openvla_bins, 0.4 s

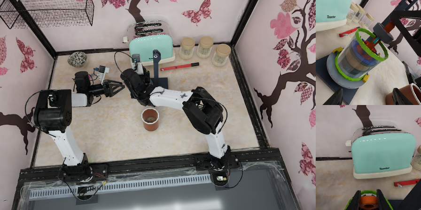R -91 -185 893, -3 -74 67, 100 -4 0, 23. L -191 -101 950, 93 -23 29, 35 32 -88, 65. Camera 915, -1 -45 -89

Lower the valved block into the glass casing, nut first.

129 132 136 128 128 128 0 128 128 128 128 128 128 175
